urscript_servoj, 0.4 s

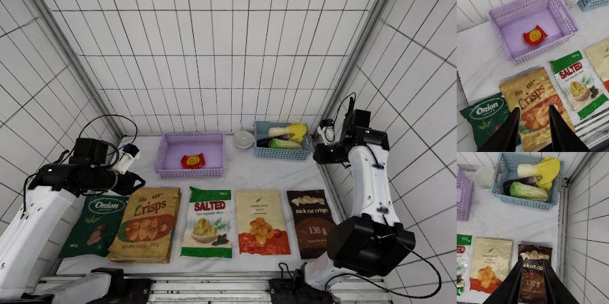R joints -19 95 101 -68 -12 -20, 384 -400 258, 50 4 -86, 7 -100 0, 32. L joints -3 71 75 -65 12 18, 289 254 245, 47 -24 -85, -42 -91 2, 39. Camera -54 -65 801, 65 0 -76, 0 -100 0
servoj([-0.3323, 1.6564, 1.7660, -1.1810, -0.2016, -0.3540]) # right
rq_move(166) # right
servoj([-0.0527, 1.2388, 1.3156, -1.1376, 0.2091, 0.3149]) # left
rq_move(148) # left

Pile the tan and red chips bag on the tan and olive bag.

rq_move(168) # right
servoj([-0.0563, 1.2394, 1.3251, -1.1198, 0.1998, 0.3162]) # left
rq_move(146) # left
